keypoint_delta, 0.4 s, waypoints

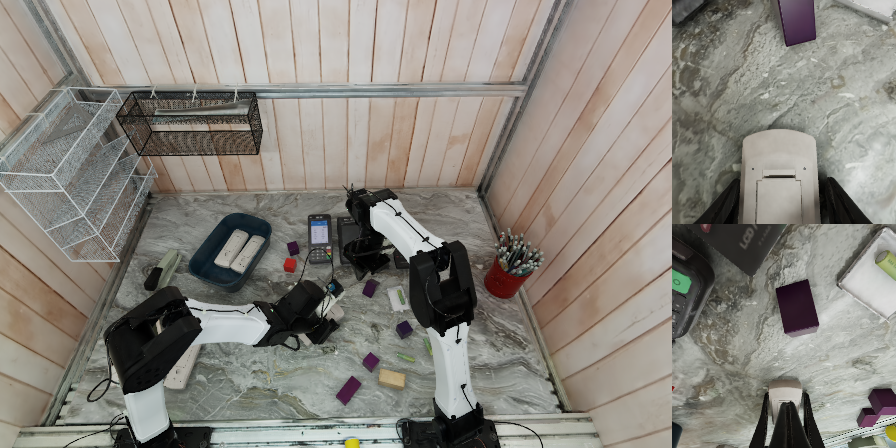R 56 803 497, -15 98 -14, 67 0 -74, 0. L -29 877 417, 48 77 42, 66 -1 -75, 60. Camera 891, -1 77 64, 100 1 0

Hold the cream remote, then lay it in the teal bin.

R500500500 L474502477504490510510490503
